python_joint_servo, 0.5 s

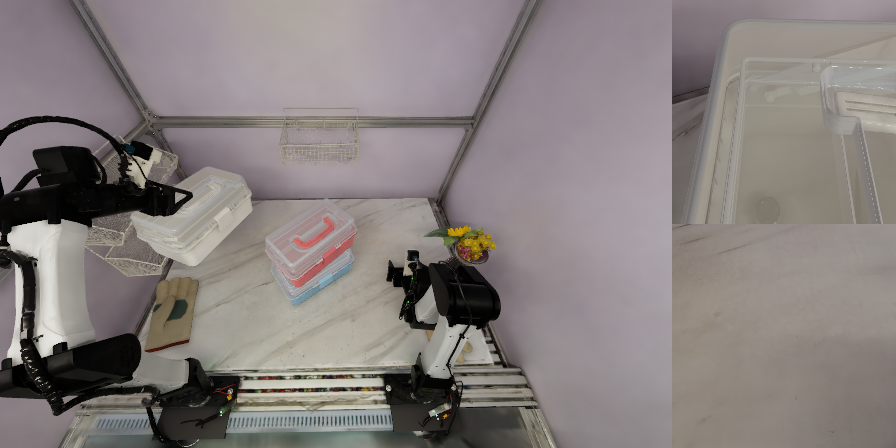R joints -6 110 16 74 -5 -2, 381 -323 32, 94 0 -34, 0 -100 0, 91. L joints 17 88 114 -68 32 24, 379 332 398, 77 -32 -56, -37 -93 2, 71. Camera -55 -61 801, 63 -1 -77, -1 -100 1
right.servo_j([-0.108, 1.916, 0.282, 1.284, -0.089, -0.039])
right.gripper.move(0.091)
left.servo_j([0.298, 1.536, 1.988, -1.185, 0.561, 0.417])
left.gripper.move(0.071)

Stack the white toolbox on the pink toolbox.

right.servo_j([-0.103, 1.915, 0.281, 1.284, -0.090, -0.039])
right.gripper.move(0.092)
left.servo_j([0.320, 1.624, 2.426, -1.397, 0.558, 0.332])
left.gripper.move(0.030)
